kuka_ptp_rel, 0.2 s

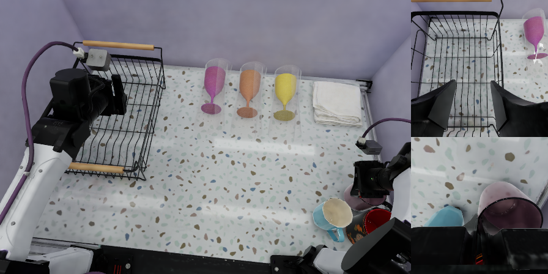R joints -40 84 60 -55 -14 -41, 212 -456 85, 29 6 -96, 4 -100 -5, 5. L joints -10 81 78 -26 -4 -2, 421 245 274, 87 -7 -49, -8 -100 -1, 57. Camera 5 -14 867, 44 1 -90, 1 -100 0

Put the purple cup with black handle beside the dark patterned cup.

R: PTP_REL {A1 -0.13, A2 0.36, A3 -1.24, A4 1.55, A5 -0.27, A6 -0.15}
R: GRIP(0.0)
L: GRIP(56.2)
